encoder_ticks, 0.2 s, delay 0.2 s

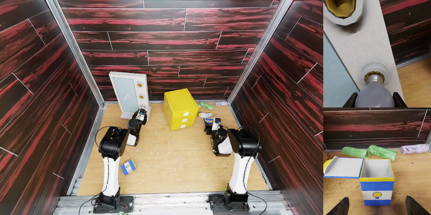R joints -3 124 38 77 0 1, 481 -324 67, 98 -4 -17, -5 -100 -1, 68. L joints -13 126 56 70 -4 18, 545 191 132, 99 -16 0, -15 -94 -31, 42. Camera -76 60 882, 66 -2 -75, -2 -100 1
2015,3458,2481,2921,2048,2055,68,1901,3483,2688,2843,2006,2255,42

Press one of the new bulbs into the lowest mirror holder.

2015,3458,2481,2921,2048,2055,68,1904,3490,2705,2835,2015,1788,35
